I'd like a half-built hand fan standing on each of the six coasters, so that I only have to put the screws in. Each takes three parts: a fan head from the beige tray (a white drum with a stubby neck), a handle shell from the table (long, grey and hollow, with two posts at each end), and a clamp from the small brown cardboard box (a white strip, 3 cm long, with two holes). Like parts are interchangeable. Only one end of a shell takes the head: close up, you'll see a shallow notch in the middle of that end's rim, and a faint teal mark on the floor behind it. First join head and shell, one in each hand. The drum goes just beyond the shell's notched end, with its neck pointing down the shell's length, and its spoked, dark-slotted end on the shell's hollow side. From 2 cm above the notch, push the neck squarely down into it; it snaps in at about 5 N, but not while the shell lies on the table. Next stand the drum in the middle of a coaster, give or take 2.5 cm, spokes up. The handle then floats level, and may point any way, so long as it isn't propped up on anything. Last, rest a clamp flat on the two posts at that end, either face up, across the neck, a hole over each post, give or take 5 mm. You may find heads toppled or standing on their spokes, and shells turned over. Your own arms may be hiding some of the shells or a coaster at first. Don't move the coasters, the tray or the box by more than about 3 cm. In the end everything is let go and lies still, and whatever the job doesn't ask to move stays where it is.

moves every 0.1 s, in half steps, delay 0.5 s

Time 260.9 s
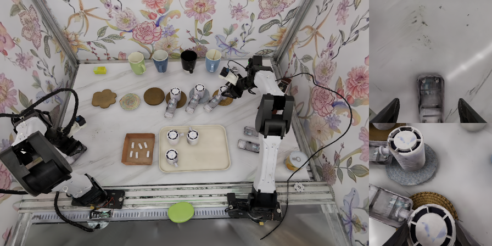C560 R545708420440574531541495591053 L381708346514597519581500442069

hold
hold
hold
hold
hold
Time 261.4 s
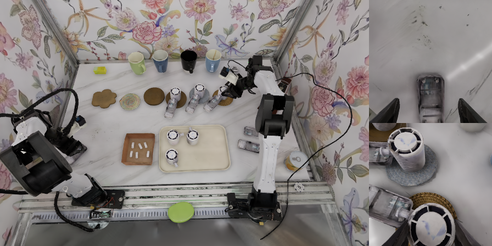C560 R545708420439573531541495591053 L381708346514597519581500442069

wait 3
R501502498500500500518 L502516501500496500500
R501502498500500500518 L503534503500492500500
R501502498500500500511 L506550502500492500500
L502554504500492500500
R503480497 L496542510502494501500
R507460495 L492532512503496503500
R511442494 L491516513505496504500
R514434496 L494508510
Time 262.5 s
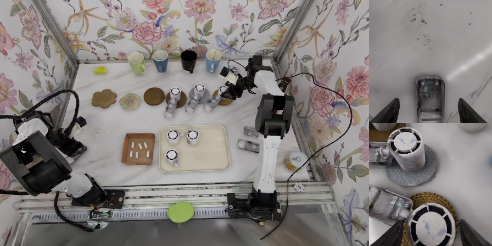C560 R545708420439573531541495591070 L382711345514597519582499443069

R514438493 L498504506
R512452492 L498504506
R511454494 L498504506
R510454495 L500504503
R510450498
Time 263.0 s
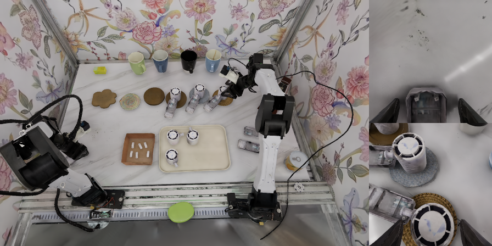C560 R545704420439574530540496592071 L382718345514597518583498445069

R513454498
R511458496
R511458496
R510458498
R508466497
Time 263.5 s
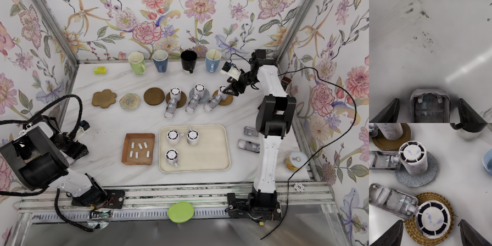C560 R546699419439574529540497592071 L382718346513597520584500445069

R508474497
R507480498
R506478500
R506478500 L501502498
R507478501
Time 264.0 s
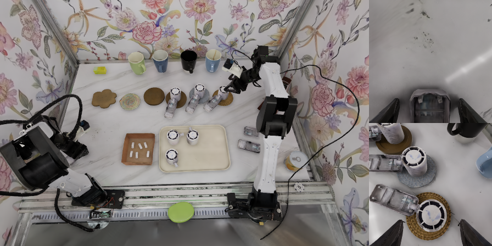C560 R547695419440574529540496592071 L382718346513597520584500446069

R506478500
R504480501
R500480500
R497480500 L501502498
R497480500
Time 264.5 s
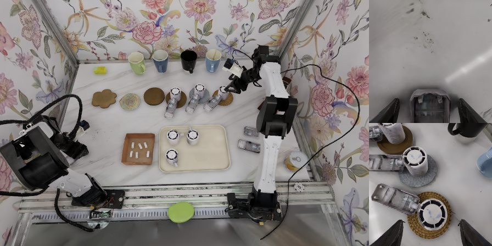C560 R547695418440574529540497592071 L382718346513597520584500446069

R497482500
R497486500
R497492500 L501502498
L501502498
hold
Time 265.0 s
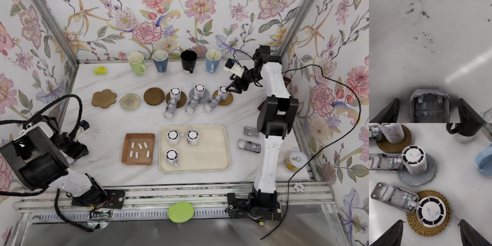C560 R548694418440574529541497591071 L382718346513597520584500446069

hold
hold
L501502498
hold
hold
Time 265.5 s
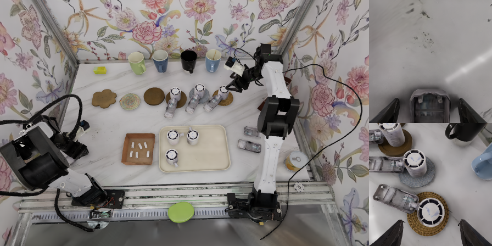C560 R548692418439573531540495591071 L382718346513597520584500446069

L501502498
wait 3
R481500486499498502500 L501502498497500500460
R460496470500494503500 L501502498497500500460
R446494450499492504500 L503492497498500499460
R430490441503490505500 L503480497498500499460
R430488446505490507500 L503472497498500499460
R437496445506490508500 L507458498498500499460
R444502446506492508500 L507446504
R446510437503492508500 L508436509
R459508456503494505500 L505446507
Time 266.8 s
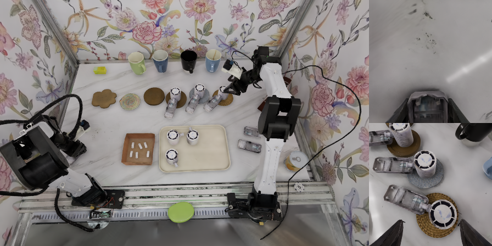C560 R544691412438573527538498592071 L382718346512597520584501446043

R460506454505494507500 L522456506
R461512447505494507500 L539464507
R457518428502494507500 L552464511
R462512446502494507500 L539468507
R467512447503494505500 L541478502
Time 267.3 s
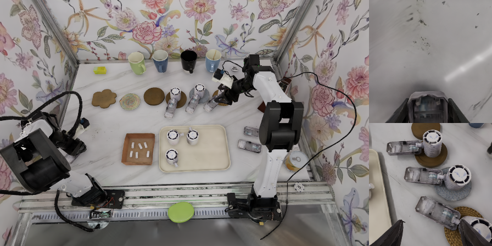C560 R532690398433571523531498595071 L383713346513597518584499445043

R469518444503494505500 L547488498
R467528423500494506500 L558492498499496502490
R471522440500494506500 L545490500
R474520442502494507500 L535500499502494501490
R478522443502494507500 L533508499503492500490
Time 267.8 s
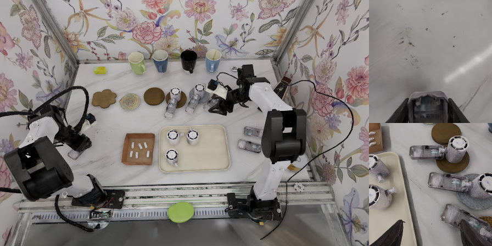C560 R525691386430569521526498596071 L391708349512597519582501443043

R478530431500494506500 L533516499503494500490
R479526436500494506500 L530510505506496502490
R483522450500496506500 L512508511509494502490
R488520463 L499506513509494502490
R489520467499498504500 L494506513509496502490
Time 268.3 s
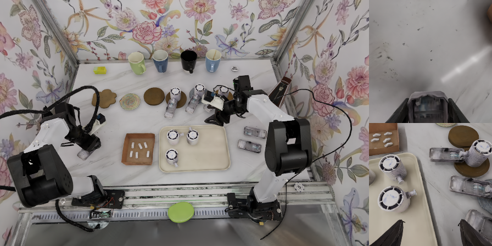C560 R520693373428567518522498597071 L401709348513598516582499443043

R491520471 L494506513509496502490
R491518474 L494506510506498502490
R493518475499498502500 L495506509
R493518475 L495506509
R494518476497498503500 L495506509
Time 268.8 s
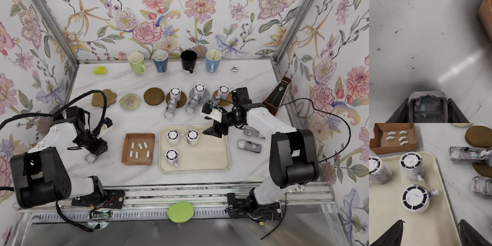C560 R517696362426565516519498598071 L407714346513598515583498444043

R494520476 L495506506
R495518482 L495502506
R495516485 L495500506
R495514490 L495496506
R496514489 L496496507
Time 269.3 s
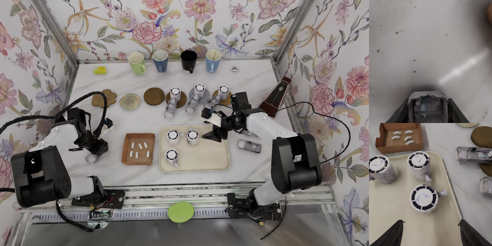C560 R516697358425564515518497598071 L406716347513598517583499444043

R498514490 L495496506
R496514489 L496496505
R497512492 L496496505
R498508496 L496496505
R500504500 L496496505
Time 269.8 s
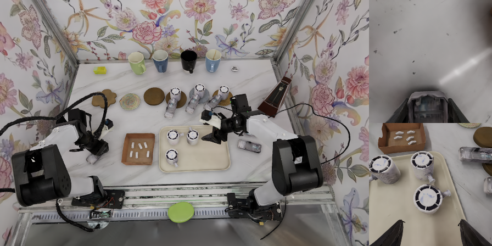C560 R516697357424564515517497598071 L406717347513598517583499444043

L497496503
L497496503
L499496504
L499496504
L499496504
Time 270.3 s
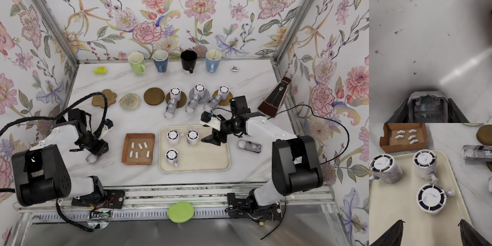C560 R515699355424563514517499599071 L406717347512598517583499444043

L499496504
L499496504
L499496504
L500496503
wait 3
L500500500502500501528
L500502500502500501528
L500504500500500500525
L501504498
L500480497
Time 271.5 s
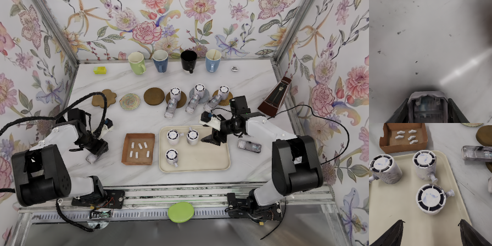C560 R515699355424563514517498599071 L406717348512598518583500445043

L498454496
L498450490505502488500
L502458480510502477500
L511490470513506464500
L524510473520510456500
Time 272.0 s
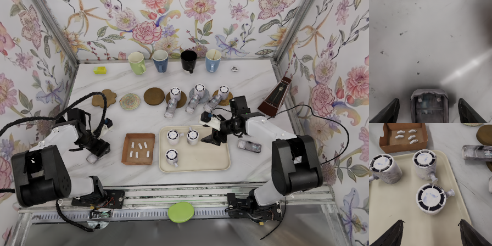C560 R515699355424563514517499599071 L406717348512598519583501445069

L531520480528514456500
L535518488535514457500
L531506501547514462500
L526496507554512465500
L523490510558508471500
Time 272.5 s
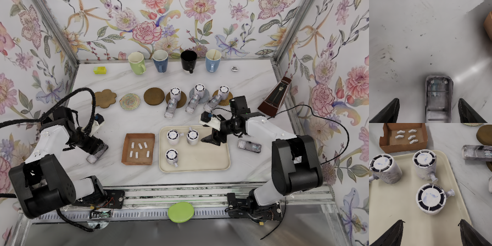C560 R515699355424563514517499599071 L402708348517595527586499448069

L520484510561506476500
L520478510560506481500
L516476509556504485500
L519478509542506489500
L520482507529508491500
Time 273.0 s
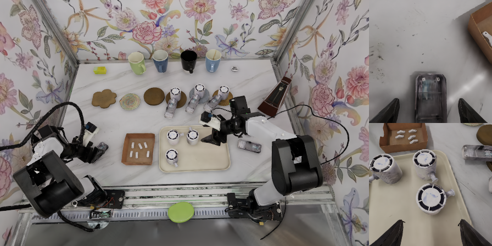C560 R515699355424563514517499599071 L403712345537581545585491448069

L522486506518508492500
L520492502511506491500
L520496499508504491500
L520498499508504491500
L518500497505504491500
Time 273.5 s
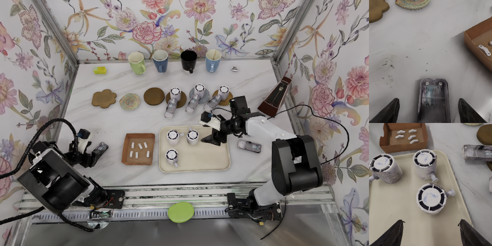C560 R515699355424563514517499599071 L402710345541564566586499448069

L513500498502502494500
L507500498
L504502498
L503502497
hold
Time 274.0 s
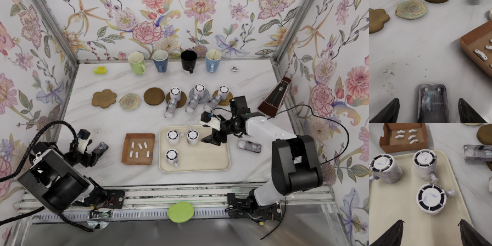C560 R515699355424563514517499599071 L404709346543559568584501446069

hold
R482514503500498500500 L503516508498498499500
R468528504 L508528515498496499500
R466528505 L505528515
R468526509 L498522517499494502500
R473520516506504500500 L488518519502492504500
R474520517507504498500 L491520516499494504500
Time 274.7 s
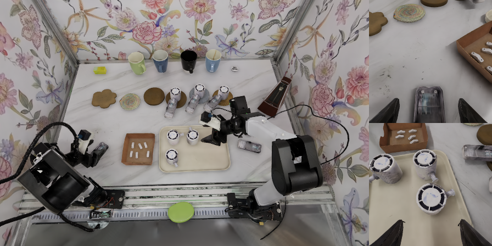C560 R515699355424563514517499599071 L405709346545557569584500446069

R478520516505504497500 L492520512499494504500
R484516518507504495500 L489516512499496504500
R487514518507506495500 L489514509498496506500
R487514518507506495500 L489514506498496506500
R488514516505504497500 L490516505498496506500
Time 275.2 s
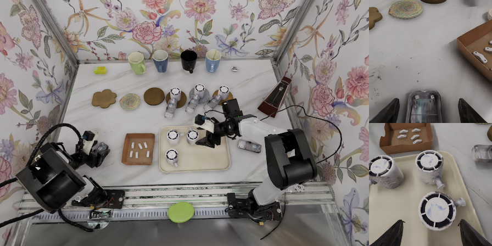C560 R509704354423563510514502599071 L407714347545556569584498446069

R487516515505504497500 L492518503496496505500
R492512515505504497500 L490514502496496505500
R497506513507504498500 L489510504496496505500
R499504513507504498500 L490508502496498505500
R501504511505504497500 L490508502496498505500
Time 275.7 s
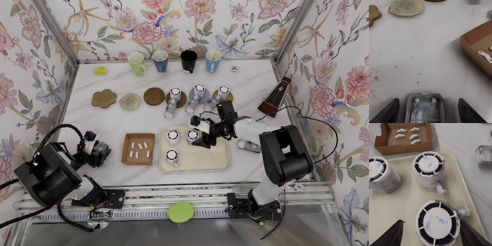C560 R505707355423563510514501599071 L408716349545556570585499447069

R502504510505504497500 L490508502496498505500
R502504510505504497500 L493506502496498505500
R501504508504504495500 L492506501495498503500
R500502506 L494506500495498503500
L494506500
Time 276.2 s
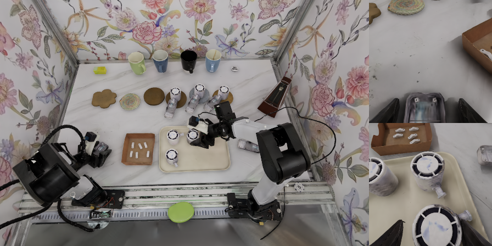C560 R504708355423563510514501599071 L407717349545556570585499447069

L496506499
L497506497
L498504496
L498504496
L500504497
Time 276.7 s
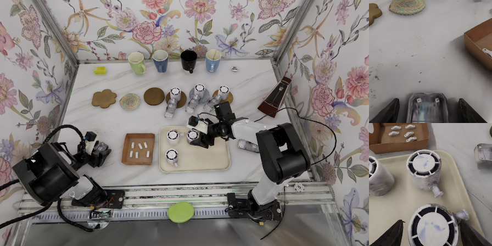C560 R504709357424564513516499599071 L407717349544556570585500447069

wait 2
L500504497
R500498500502500501460 L500504497498498499460
R500498500502500501460 L500504497498498499460
R500498500502500501460 L504504495497500497460
R500498500502500501460 L507504495497500497460
R500498500502500501460 L505504494497500497460
R500498500502500501460 L505504494498500499460
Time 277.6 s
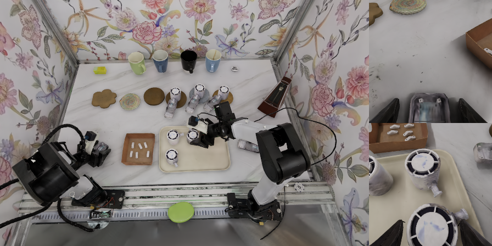C560 R504709357424564513516499599062 L406717350543557570585501447060

R502482501 L503478497
R503466503 L500454500
R506442502 L507420504502506501490
R506418505 L519390512509514502490
R500400503507492495490 L542404519513528506490
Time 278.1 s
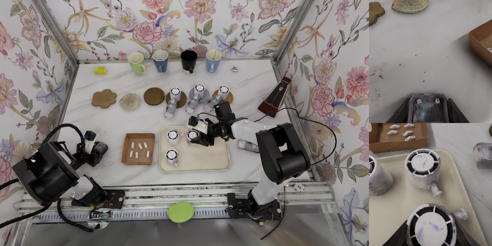C560 R504709357424564513516499599053 L406717350542557570585501448043

R495398493511488491490 L562430517515538508490
R490418481513480482490 L574464519516544509490
R487442470513476477490 L568474525522546514490
R484462464514474472490 L563470534531546519490
R488470465515474471490 L561466543537548522490
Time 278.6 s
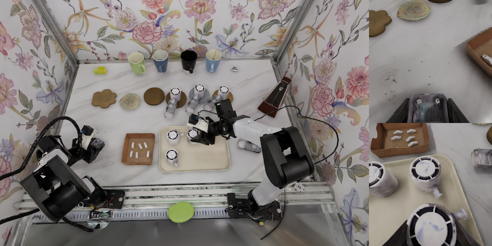C560 R504703356424564513516499599053 L405707351540561569584505446043

R491470468519476472490 L564462545542548521490
R491464474521474473490 L567460545547548520490
R493462475522474474490 L571458544549548517490
R494460476524474476490 L576456540551548515490
R497462473524474476490 L582454534550550512490
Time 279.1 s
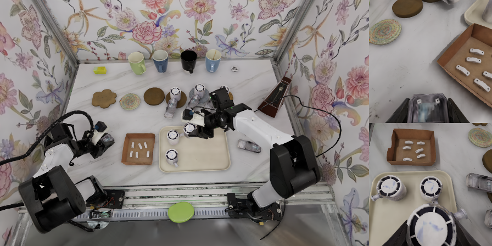C560 R500690354429570510503489599053 L419704353553563557566511426043

R498460472525472474490 L587452531552550511490
R500458473524472476490 L591450524552548508490
R502456473524472476490 L593446521551548505490
R509466481519480482490 L567448521545536500490
R512468481519480482490 L568448517544534499490
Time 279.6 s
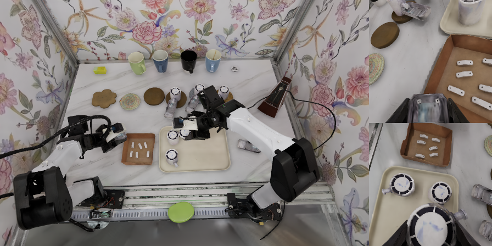C560 R497686348438578507484479596053 L433703357561562549539530413043

R510468480519480482490 L576446511545538497490
R507468483516482485490 L573446508541536496490
R506464481519480485490 L577444501541536493490
R512464481519480485490 L579440498545536491490
R510466482518482486490 L575442497542536492490
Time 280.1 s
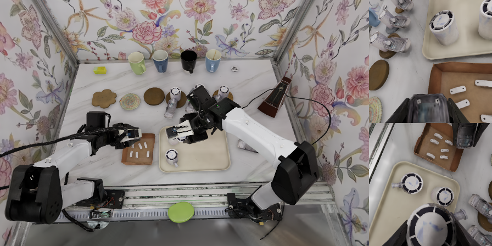C560 R495681343447585507466471589053 L449701357569559542514546412043

R512466481518480486490 L579442489542538489490
R512468481519478485490 L580442485540538487490
R512472484519480485490 L577440485542536486490
R512472481519478485490 L581436478541536483490
R513474482520478483490 L582434473543536482490
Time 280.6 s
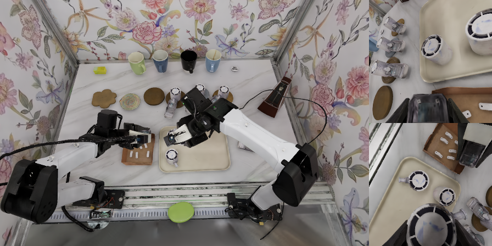C560 R494679339454589508453468582053 L462698354576555535496558419043

R513474485518480486490 L575436475539534483490
R513482485520478486490 L562440478534530482490
R515488483523476483490 L550442485531524482490
R514504481524472481490 L538446493527518484490
R517522478524472479490 L530450497523516486490
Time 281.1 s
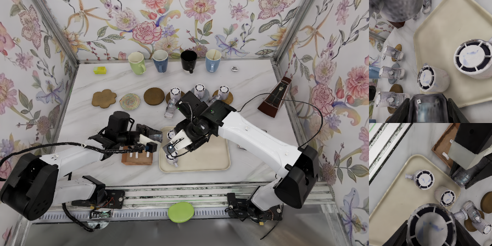C560 R494677334460591510440466572053 L474695349582550527482568429043

R519522487519480482490 L520454502520512486490
R509520502515484486490 L519456503519512485490
R498514514515488492490 L517458502518512486490
R495516514514488493490 L517458502518512486490
R495520509511490491490 L515462498513512488490
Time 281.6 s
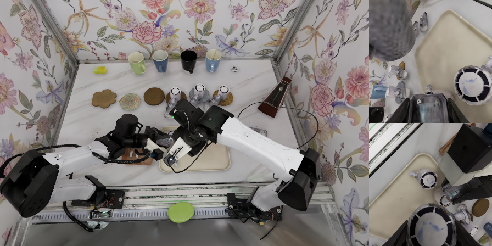C560 R494676330466593514427464558053 L482692344586546522476575438043

R495518512508492491490 L513470498509510489490
R492516515507496492490 L507482495505508494490
R493518517505496494490 L504492495
R491518516504498495490 L501498496
R492516515502498494490
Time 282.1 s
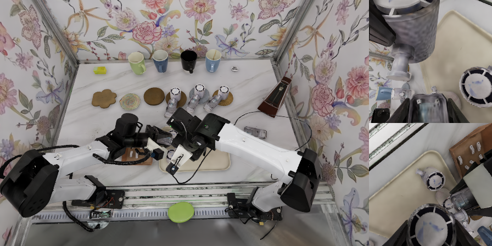C560 R495681329470594518420465549053 L484690345588542522477578442043

R498514511502498494490
R502510510502498494490
R503504508502498494490
R505504507502498494490
R505504507502498494490
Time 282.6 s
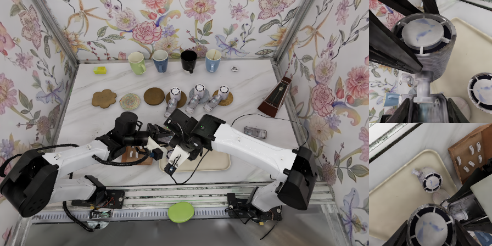C560 R493683330470593519419464547053 L485687344590538520477581446043

R505504507502498494490
R506504505
R505502504
R503498503
hold
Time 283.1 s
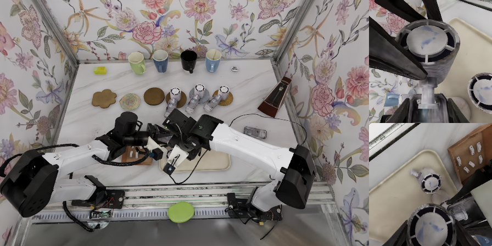C560 R492684331470594519419465547053 L485687344590538520477581446043

hold
hold
R500496500
R497496500
hold
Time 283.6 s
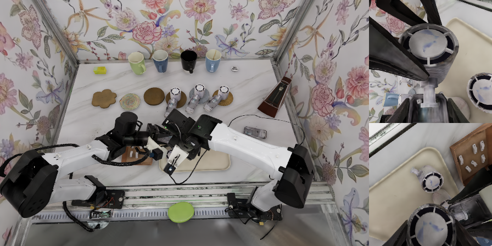C560 R492684331472594520418466545053 L485687344590538519477581446043

hold
hold
hold
hold
R503504503
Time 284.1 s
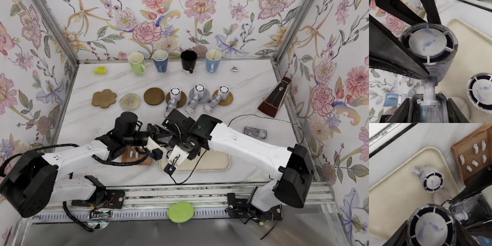C560 R493684331473594520417467545053 L485687344590538519477581446043

R505506507497500500490
R505510510
R504514514
R504514514
R501516514
R499514513
R501516511
R508522518498502499490 L505494491500504497490
R516526524501504496490 L507486483500510494490
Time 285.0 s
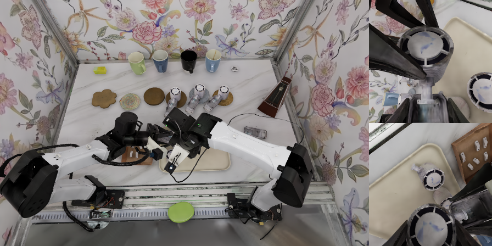C560 R493685333474594520417467546053 L485687344590539520477581446042

R531532538506512487490 L515474465502520489490
R547536547512520481490 L522460448502532483490
R563544561517528472490 L527446430503542476490
R584550574520536462490 L531432410504554471490
R587550574522536460490 L532432409505554470490
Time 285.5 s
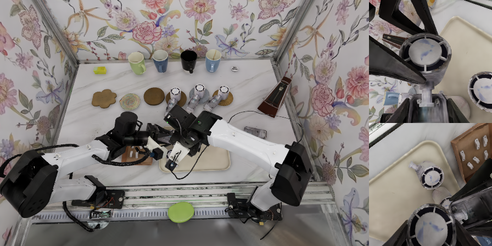C560 R493686335472594519417467545053 L485687345590539521478581446042

R590552576523538459490 L532428406505556470490
R588550575522536460490 L532426403506558468490
R587550577523534462490 L532426400505560467490
R584548577523530464490 L533424399505562467490
R582548577525526466490 L534422394506564466490
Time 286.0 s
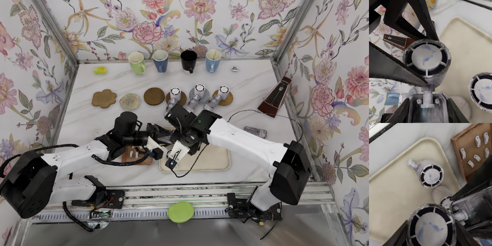C560 R493687336473594519418467546053 L485686345590538521478581446042

R581548574523528467490 L533424399505562467490
R580546573522530466490 L532426403506558468490
R568540562518526470490 L530436417505550473490
R559536551517522475490 L525446432506542476490
R548530542513518479490 L522456445504536480490
R539528534510514482490 L520464456505528483490
R538526533509514484490 L520466456503528484490
R531522525506512487490 L516472464503524487490
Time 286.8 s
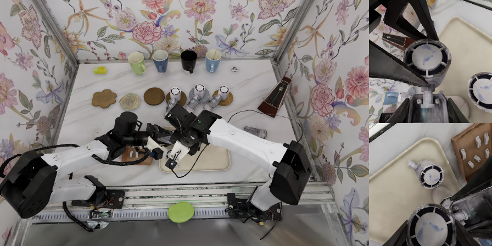C560 R493687336472594519417467546053 L485687344590539521478580445042

R525520520506508490490 L514478469504520490490
R522518517505506491490 L511482475502516491490
R518516513504506493490 L510486480504514493490
R515514508502504494490 L507488483502512494490
R512512505501502496490 L505492488504508495490
R507510501500500497490 L504496493503506497490
R504508498500500500490 L501498496501504498490
R504508498 L502498494
R506508500 L502498494
R506508500 L502498494
R506508500 L502498494
R506508500 L502498494
R506508500 L502498494
R506508500 L502498494
R506506500 L502498494
R506506500 L504496495503504497490
R506504500 L503496497
R506504500 L503496497
R506504500 L503496497
R506504500 L503496497
R506504500 L503496497
R506504500 L503496497
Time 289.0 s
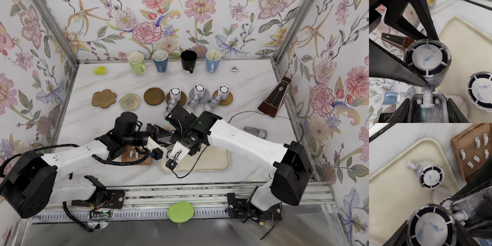C560 R493687336471594519418466545053 L485687344590540521477580445042

R506504500 L503496497
R506502500 L503494497
R506502500 L503494497
R506502500 L503494497
R506502500 L503494497
R504502498 L503496497
R504502498 L503496497
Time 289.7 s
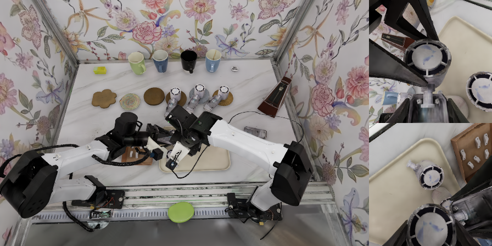C560 R493688336471594519418465545053 L485687344590539520477581445042

R504502498 L503496497
R504504498498500496522 L501496498
R503502500500500497522 L501496498
R503502500500500497520 L501496498
R489496501 L496508507499494504490
R487496499 L495508509500494506490
R487496499 L495508509500494506490
R491480498 L496508507500494506490
R494466495 L496508507499494504490
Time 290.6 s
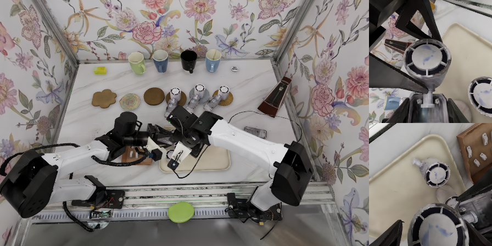C560 R496688336474595519417468546073 L486685343592536517478582447042

R502442491 L496508507499494504490
R509422489500500506500 L495508509499494504490
R538434493495508509500 L486508522496488502490
R564450497488516514500 L478510537490482499490
R584480502484524518500 L465510555483474495490
R581508499482526521500 L456512571477466490490
R547516488484514518500 L467512553481474491490
